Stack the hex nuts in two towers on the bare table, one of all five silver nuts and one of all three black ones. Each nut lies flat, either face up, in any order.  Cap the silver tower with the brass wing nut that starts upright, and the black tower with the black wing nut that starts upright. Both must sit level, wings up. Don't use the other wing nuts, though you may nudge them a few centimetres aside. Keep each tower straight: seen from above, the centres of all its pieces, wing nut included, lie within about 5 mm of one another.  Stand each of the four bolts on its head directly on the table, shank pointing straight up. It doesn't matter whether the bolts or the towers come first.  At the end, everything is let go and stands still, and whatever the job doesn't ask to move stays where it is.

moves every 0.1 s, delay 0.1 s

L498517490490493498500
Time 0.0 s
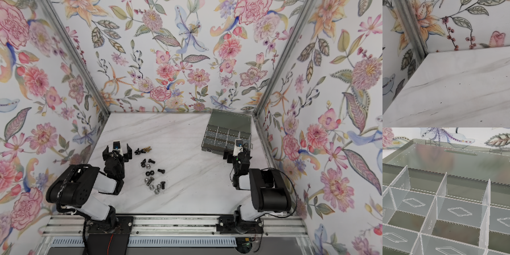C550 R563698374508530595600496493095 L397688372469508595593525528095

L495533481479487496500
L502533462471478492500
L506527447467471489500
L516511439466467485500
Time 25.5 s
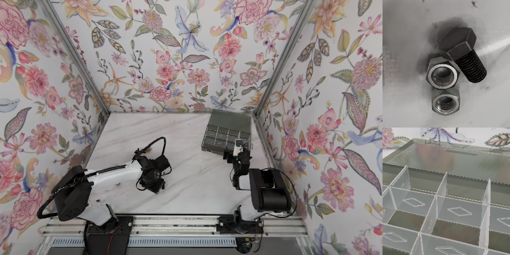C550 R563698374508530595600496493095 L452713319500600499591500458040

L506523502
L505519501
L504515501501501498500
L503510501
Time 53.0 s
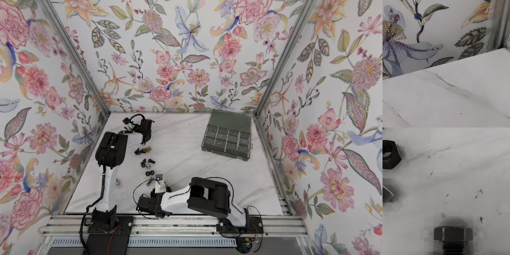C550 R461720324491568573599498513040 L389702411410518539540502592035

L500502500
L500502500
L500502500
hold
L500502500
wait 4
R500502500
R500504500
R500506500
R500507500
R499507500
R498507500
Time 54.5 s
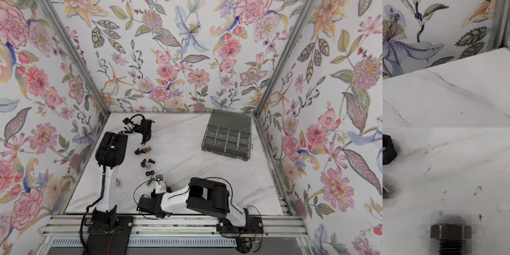C550 R462722324492568573599498513040 L389702410410518539540503592035

R500509500
R501511499
R502513499
R503515498
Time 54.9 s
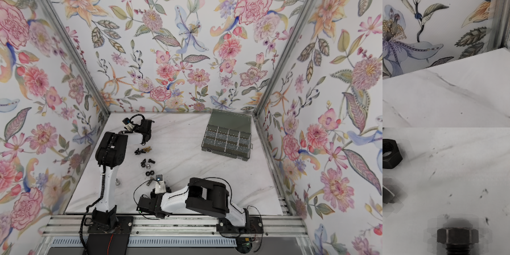C550 R460722325490566574599500513040 L389702410410518539540502592035

R500500500500500500500
R500500500
hold
hold
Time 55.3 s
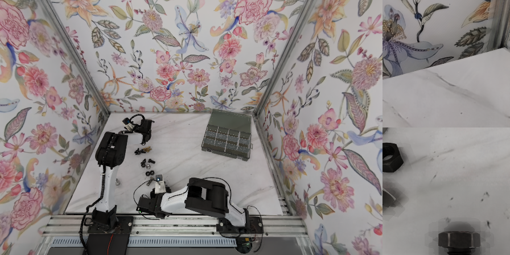C550 R460722325490565575599500513040 L389702411410518539540502592035

R500501499499500500469 L505497499500505497500
R501501499499500500469 L510493497501510495500
R501501499500500500484 L521490482499521492500
R501501499500500500494 L532479473500530490500
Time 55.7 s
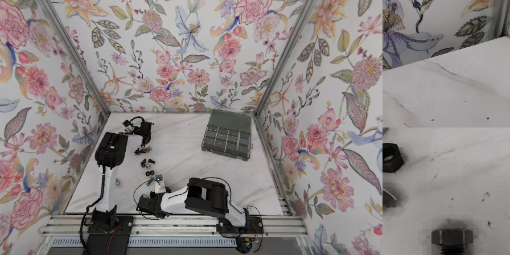C550 R460722325490565575599501513016 L390706407412522542544505589035

R504492499499500498494 L545475458498539487500
R506484498498500496494 L555476452496546485500
R508477495494499496504 L557486442491549486494
R507469493491499496500 L557493437487550488494
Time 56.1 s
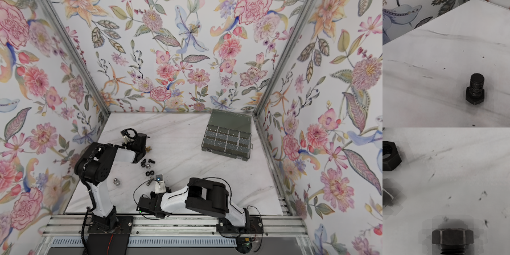C550 R461722325492567574599498513016 L399705387435538566573506568034

R507471487481499498500 L556499433483550490500
R506473484474499499500 L556505428480550492500
R511478479464499499500 L553508422477550495500
R517482474458499497500 L550513416475550498500
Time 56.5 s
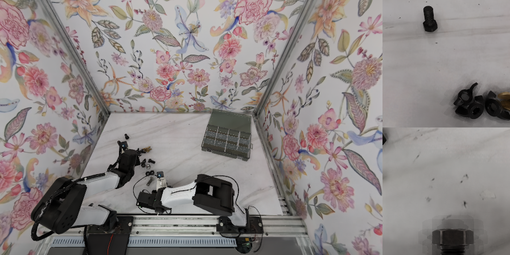C550 R465718321496581559599494514016 L414702363477553581596502526030

R520483471454498496500 L547513415476549502500
R520482468452497496500 L545514414477548504500
R519480467452497496500 L540519422480544506500
R519479467451496496500 L535522431483539507500
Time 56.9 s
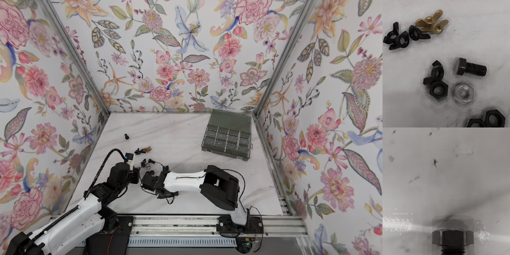C550 R471717317501597524599496513016 L427700343512563577599500484030

R519481467451496496500 L525525449488529506500
R521487467451496494500 L518524464492521504500
R521492470455496494500 L509519481497511502500
R518492473458497495500 L506514492500506500500
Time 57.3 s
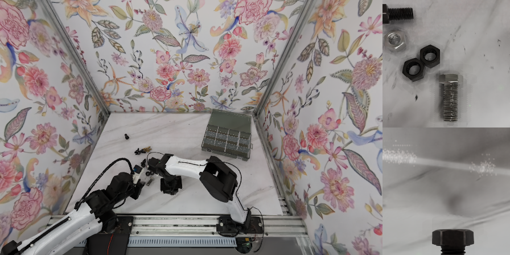C550 R477713312505596474599498513016 L436707325533573560587500452030

R512496480468497498500 L505508497501504500500
R507501485477498499500 L505502501502503499500
R503504489486498500500 L506496503503503498500
R500505492492499500500 L506495503503503498500
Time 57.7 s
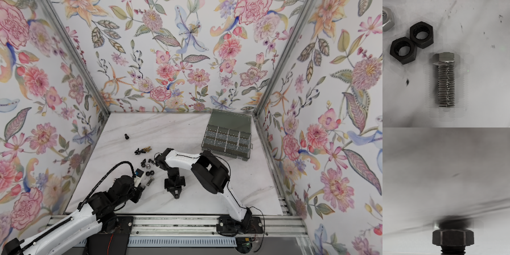C550 R481716309509585449599498514016 L436712323533576557586500450030

R501507494495499499500 L506495502503503498500
R501508494496499499500 L506494502503503498500
R501508495497499498500 L505494502503502498500
R502508495498498498500 L504495502503502498500
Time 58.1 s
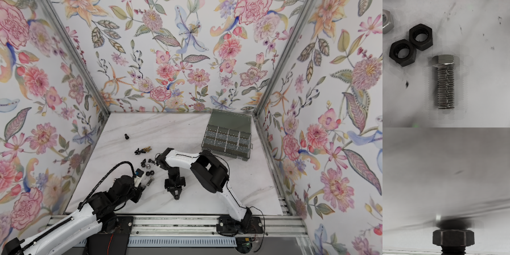C550 R481716308508583444599500513016 L436712323533575557586501449030

R502508495498498498500 L503496501
R502508496498498498500 L502497501
R502508496
R502508496
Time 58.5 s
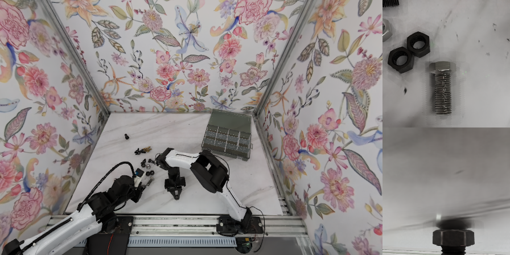C550 R481716308507582444599500513016 L437711324535573558585501448030

R502508497
R502508498
R502508499
R502508499
R501506499500499499521 L507496509502500499510
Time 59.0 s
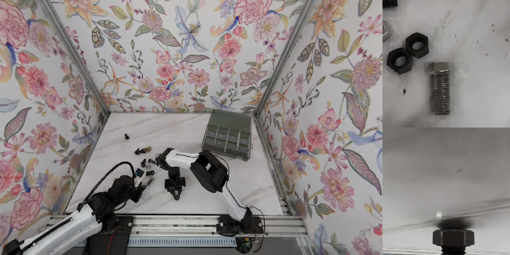C550 R481716308507582443599500513016 L437711324536573558585500447030

R501503500500500500521 L514492519504500497510
R501497499500500500513 L515499524504500497506
R500488499 L516504526504500497500
R500472499 L511508521504499496500
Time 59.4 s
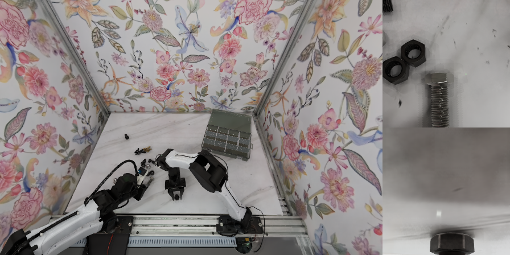C550 R481718308508581443599500513035 L440713327535574558585501447040

R500457499 L507513512504500497500
R499450499 L503514506503500498500
R500449498 L502513505503500498500
R503459496 L502510504502499499500
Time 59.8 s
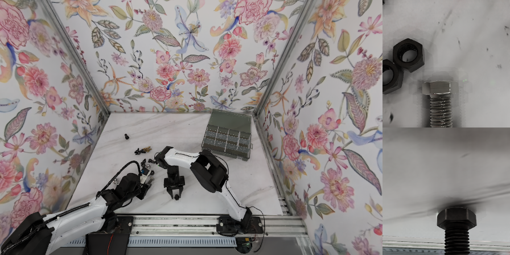C550 R480713308508581442599500513035 L441719329535574557585501447040

R505469495 L500510502500499500500
R505477495 L500504502
R503479497 L500500502
R502480498
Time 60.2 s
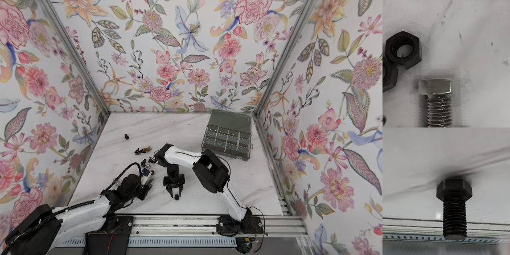C550 R481708308508581442599499513035 L441722329535574557585501447040

R501480498
R500482498
R500488499
R501495500
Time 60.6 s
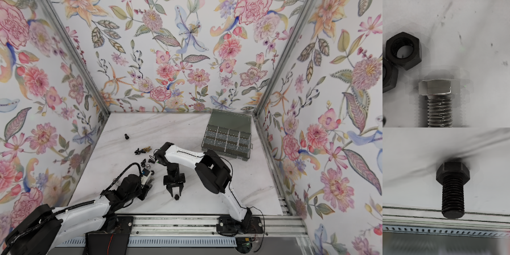C550 R481703308507582443599500513035 L441722329535574557585501447040

hold
R500503500
R499503500
R499503500
R499503501
R499503501
R499503501
R499502501
R499502501
R499502501
R500503500
R500503500
R500503500
R500503500
R500503500
R500502500
hold
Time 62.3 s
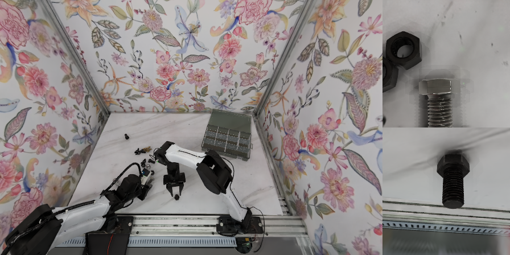C550 R481702308507582443599500513035 L441722329535574557585501447040

hold
hold
hold
R499489500501500504500 L500500500500500500470
R497477500502500508500 L500500501500500499470
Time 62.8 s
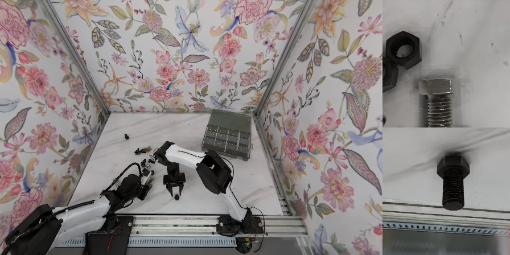C550 R481703308507582443599500513035 L441722329535574557585501447040

R495462501505501517500 L500500500500500499484
R494448501509501526500 L500500500500500500495
R496440499510502529500 L496495494497500503495
R498442499509503526500 L491490488493499505495
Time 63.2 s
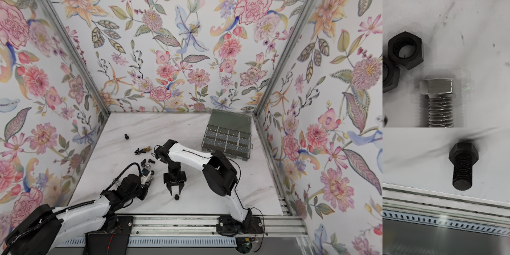C550 R481695308497585447598512513035 L440722329535574558585500448015

R498459499505502518500 L490477488491496506504
R499473498502501511500 L491467491489493507500
R498486499500500506500 L491467487482488510500
R498489499500500505500 L488474481475484513500
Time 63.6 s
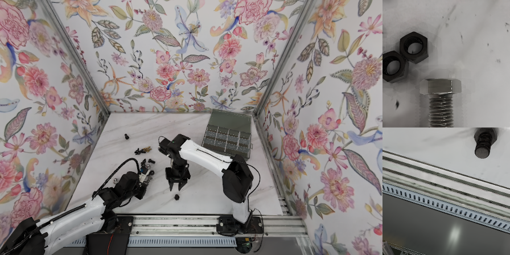C550 R481684308483587453596525513035 L439716327532577554586499450015

R498489499500500505500 L486486473466480516500
R498489499500500505500 L484496467459477519500
R498489499500500505500 L485498464455476517500
R498489499500500505500 L488495462453476514500
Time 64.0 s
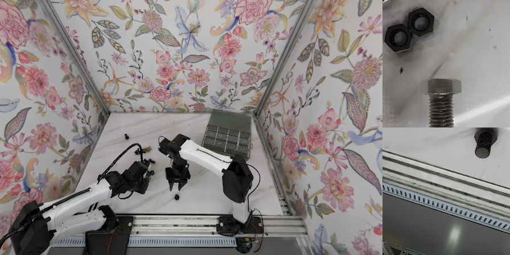C550 R481684308483587453596526513035 L440709324515593534593498464015

R498489499500500505500 L491491461453477509500
R499490500501500504500 L492489462452477506500
R499491500501500503500 L494489461450477503500
R500495500 L495487461449477500500
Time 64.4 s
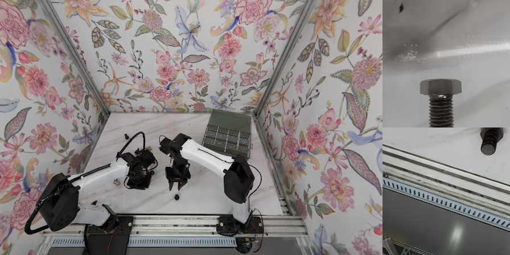C550 R480682308481586453595528513035 L439709318501600493599498488015

L497487464452479497500
L498486466455480495500
L499491471464485495500
L500497477471489495500
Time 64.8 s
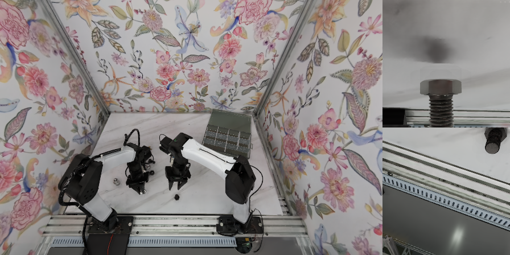C550 R480680308479586454594530513035 L437710313509588453599498514015

L500500482480494497500
L499502484486497498500
L499499484489499499500
L498499484491500500500
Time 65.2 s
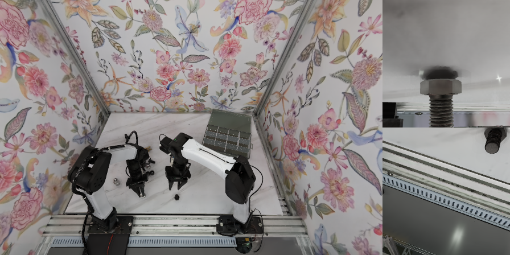C550 R480680308479586454594530513035 L437713310517577439597497524015

L498499486491500501500
L497499487492501501500
L496499488493501502500
L496499489493501502500
